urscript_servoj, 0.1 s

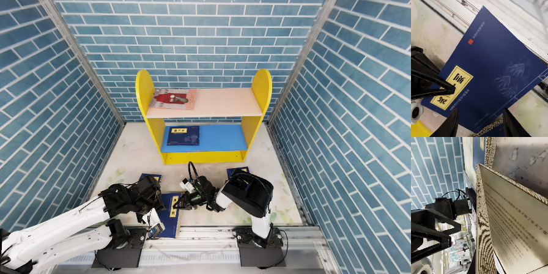R joints 54 111 30 55 -48 73, 120 77 65, -25 92 -30, 3 -30 -95, 2. L joints -50 56 37 -56 13 93, 90 140 101, -1 -33 -94, -57 78 -27, 53. Camera -57 -58 801, 64 -1 -77, -1 -100 1
servoj([0.9502, 1.9443, 0.5311, 0.9620, -0.8346, 1.2785]) # right
rq_move(249) # right
servoj([-0.8679, 0.9796, 0.6459, -0.9815, 0.2278, 1.6308]) # left
rq_move(108) # left

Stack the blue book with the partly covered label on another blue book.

servoj([0.8359, 1.7680, 0.4702, 0.7807, -0.9375, 1.1644]) # right
rq_move(255) # right
servoj([-0.9574, 0.9408, 0.6799, -0.8351, 0.2618, 1.5724]) # left
rq_move(81) # left
